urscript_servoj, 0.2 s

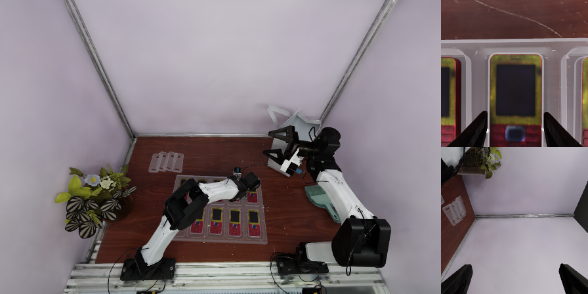R joints -3 78 63 23 -83 -82, 321 -154 389, 18 98 0, 2 0 100, 94. L joints -55 128 92 -36 -22 -47, 325 -61 17, 46 -3 -89, -9 -100 -1, 60. Camera -127 56 903, 65 -5 -76, -4 -100 3
servoj([-0.0481, 1.3567, 1.1000, 0.3947, -1.4530, -1.4243]) # right
rq_move(1) # right
servoj([-0.9587, 2.2312, 1.5994, -0.6212, -0.3763, -0.8207]) # left
rq_move(92) # left

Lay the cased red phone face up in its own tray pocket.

rq_move(0) # right
servoj([-0.9623, 2.1342, 1.6785, -0.7446, -0.3883, -0.8284]) # left
rq_move(93) # left
